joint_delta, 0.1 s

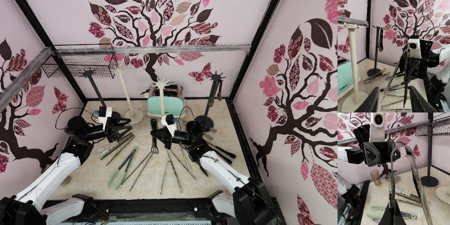R joints 27 72 42 30 -51 12, 256 -22 298, 20 98 0, 96 -20 -19, 3. L joints -14 67 47 25 61 -14, 274 82 344, 26 -97 3, -95 -25 16, 45. Camera -108 -95 883, 64 0 -77, -2 -100 -2

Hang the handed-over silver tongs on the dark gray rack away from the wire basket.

R500509521459611505497 L530510524479432527501
